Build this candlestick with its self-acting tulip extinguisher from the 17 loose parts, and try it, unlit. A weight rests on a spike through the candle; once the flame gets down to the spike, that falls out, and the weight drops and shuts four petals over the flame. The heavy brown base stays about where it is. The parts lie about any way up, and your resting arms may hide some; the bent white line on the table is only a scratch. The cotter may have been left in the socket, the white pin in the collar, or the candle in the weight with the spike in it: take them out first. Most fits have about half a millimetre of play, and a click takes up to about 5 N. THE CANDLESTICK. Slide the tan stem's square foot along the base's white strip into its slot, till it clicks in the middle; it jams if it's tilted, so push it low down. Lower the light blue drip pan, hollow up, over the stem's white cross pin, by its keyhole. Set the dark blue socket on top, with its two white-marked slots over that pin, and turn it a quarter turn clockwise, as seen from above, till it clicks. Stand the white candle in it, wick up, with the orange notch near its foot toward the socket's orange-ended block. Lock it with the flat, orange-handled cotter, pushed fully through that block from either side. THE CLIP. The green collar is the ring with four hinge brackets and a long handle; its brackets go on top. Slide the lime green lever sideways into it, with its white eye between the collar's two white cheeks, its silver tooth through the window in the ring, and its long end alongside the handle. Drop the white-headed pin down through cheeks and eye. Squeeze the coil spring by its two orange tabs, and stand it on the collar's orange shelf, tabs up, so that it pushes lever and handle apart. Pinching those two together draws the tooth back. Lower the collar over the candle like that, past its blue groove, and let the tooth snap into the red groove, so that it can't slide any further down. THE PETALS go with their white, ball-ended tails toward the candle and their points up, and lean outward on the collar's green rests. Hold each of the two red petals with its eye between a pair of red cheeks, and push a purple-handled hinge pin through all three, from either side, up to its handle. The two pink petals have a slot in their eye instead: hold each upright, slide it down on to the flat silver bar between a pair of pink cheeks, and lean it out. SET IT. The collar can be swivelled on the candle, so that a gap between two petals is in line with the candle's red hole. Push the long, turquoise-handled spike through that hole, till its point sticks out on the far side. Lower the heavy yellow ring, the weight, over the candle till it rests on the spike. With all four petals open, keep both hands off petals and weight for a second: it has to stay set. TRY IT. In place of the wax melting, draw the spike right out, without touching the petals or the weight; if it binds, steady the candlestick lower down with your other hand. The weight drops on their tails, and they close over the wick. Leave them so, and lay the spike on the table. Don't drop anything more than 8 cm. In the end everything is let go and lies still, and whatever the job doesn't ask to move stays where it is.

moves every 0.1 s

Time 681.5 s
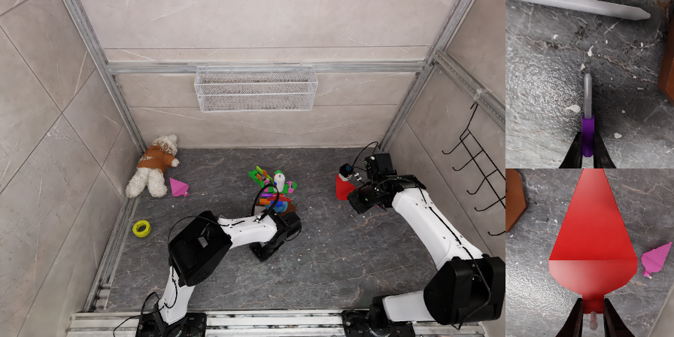C550 R588684371495591542585482549020 L510724342488598514576500565010

L501501498
hold
L501501499499500499518
L500501499499500499518
L500500500500500500515
L500498502
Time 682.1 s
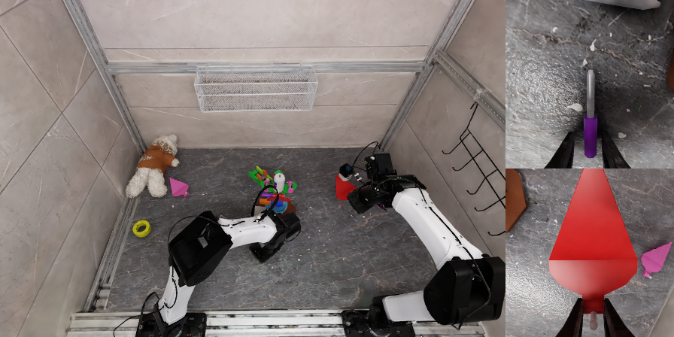C550 R588684371495591542585482549020 L510725341489599512577501564026

L500497503
L500497503
L500497503
L500497503
L500497503
L500497503
L500498502
hold
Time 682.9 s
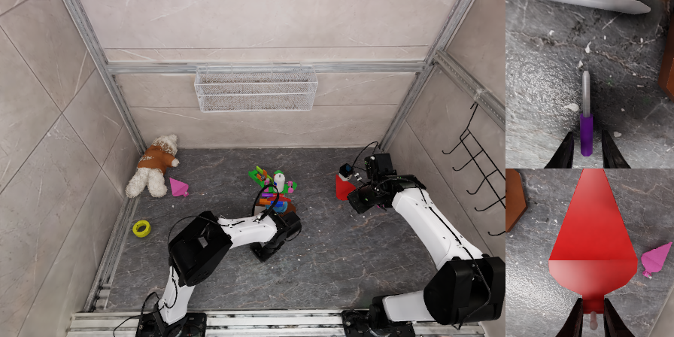C550 R588684371495591542585482549020 L511724342490599513577500564026

hold
hold
hold
hold
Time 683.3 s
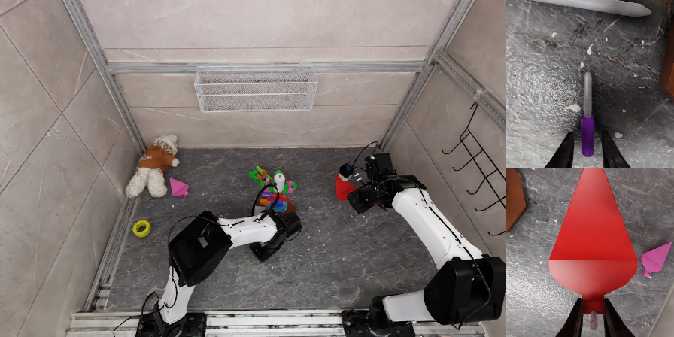C550 R588684371495591542585482549020 L510724342489599513577500564026

hold
R486492506504502506490 L501490498
R472483511509503511490 L502480497
R463476515512504515490 L504466496504504498500
R459473517514504518490 L506456494508508496500
